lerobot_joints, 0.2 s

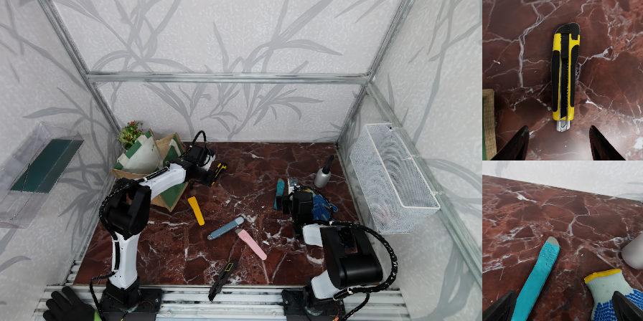R joints 9 88 24 35 7 -4, 383 -270 81, 87 0 -48, 7 -99 13, 95. L joints -24 122 90 -28 -1 0, 474 94 66, 45 -20 -87, -40 -92 0, 59. Camera -120 -62 929, 63 0 -78, 1 -100 0
{"right_j1.pos": 8.7, "right_j2.pos": 88.2, "right_j3.pos": 24.0, "right_j4.pos": 35.2, "right_j5.pos": 7.4, "right_j6.pos": -4.2, "right_grip.pos": 100, "left_j1.pos": -23.8, "left_j2.pos": 121.9, "left_j3.pos": 90.2, "left_j4.pos": -28.2, "left_j5.pos": -0.5, "left_j6.pos": -0.4, "left_grip.pos": 62}

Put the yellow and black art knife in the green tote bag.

{"right_j1.pos": 8.7, "right_j2.pos": 88.2, "right_j3.pos": 24.0, "right_j4.pos": 35.2, "right_j5.pos": 7.4, "right_j6.pos": -4.2, "right_grip.pos": 100, "left_j1.pos": -23.9, "left_j2.pos": 123.6, "left_j3.pos": 90.6, "left_j4.pos": -25.3, "left_j5.pos": -0.2, "left_j6.pos": 0.5, "left_grip.pos": 62}
